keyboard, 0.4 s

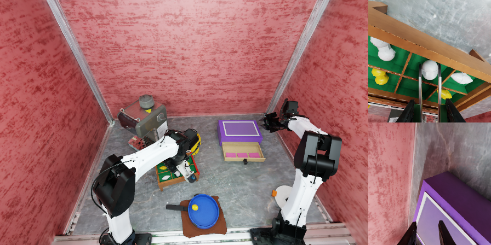R 450 669 652, -25 71 66, 27 71 -66, 23. L -56 683 379, -16 97 16, -74 -1 -67, 35. Camera 803, -1 71 70, 100 2 0

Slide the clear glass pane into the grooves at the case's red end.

L> w1 z5
